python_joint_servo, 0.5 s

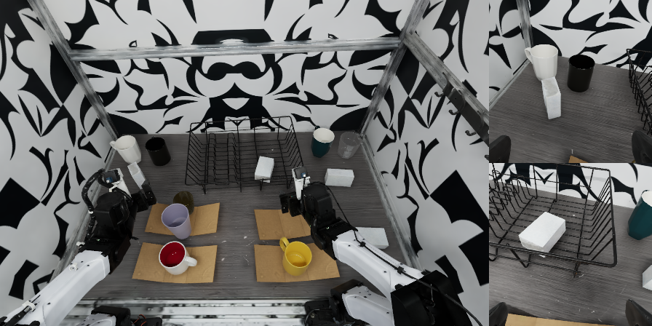R joints 17 63 25 10 9 -2, 338 -230 155, 88 10 -47, 17 -98 11, 95. L joints -11 64 30 16 -18 -10, 367 285 208, 94 13 -30, 16 -98 7, 95. Camera -101 -44 868, 62 -3 -78, -9 -100 -3
right.servo_j([0.289, 1.105, 0.445, 0.167, 0.155, -0.035])
right.gripper.move(0.095)
left.servo_j([-0.193, 1.109, 0.518, 0.285, -0.307, -0.181])
left.gripper.move(0.095)

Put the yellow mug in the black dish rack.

right.servo_j([0.239, 0.600, 0.618, -0.862, -0.306, -0.413])
left.servo_j([-0.874, 0.992, 0.609, -0.221, -0.937, -0.561])
